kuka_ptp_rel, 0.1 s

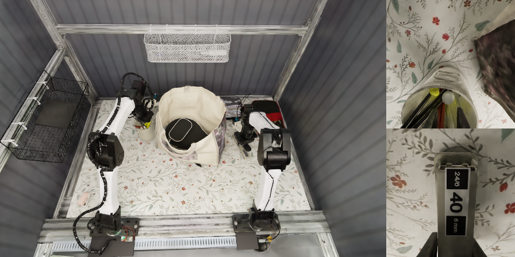R joints -1 119 88 -60 0 -19, 386 -306 34, -2 0 -100, 33 -95 -1, 31. L joints -12 129 126 -72 4 29, 484 192 138, 24 -12 -96, -65 -75 -7, 19. Camera -161 -16 970, 57 -3 -82, -3 -100 1

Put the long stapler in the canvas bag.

R: PTP_REL {A1 0.00, A2 -0.06, A3 -0.17, A4 0.18, A5 0.00, A6 -0.01}
R: GRIP(30.1)
L: PTP_REL {A1 -0.03, A2 0.02, A3 -0.02, A4 0.06, A5 -0.07, A6 0.03}
L: GRIP(17.2)
